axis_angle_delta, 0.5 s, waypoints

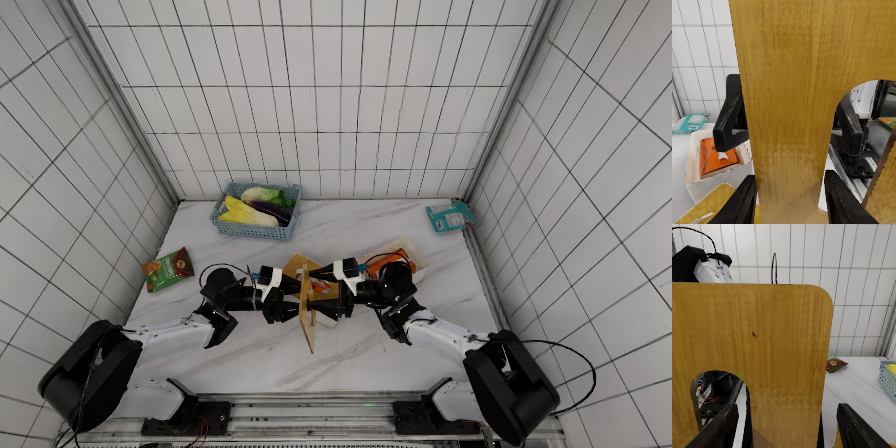R 209 -9 268, 1 100 10, 100 -1 0, 71. L 207 8 231, -1 -100 5, -100 1 0, 44. Camera -131 -63 885, 65 0 -76, 0 -100 0

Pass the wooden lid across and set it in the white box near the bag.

right position: 0.0 0.0 0.0; gripper: 0.0
left position: 0.1 0.0 0.0; rotation: 0.11 0.18 0.98 0.3; gripper: 0.0
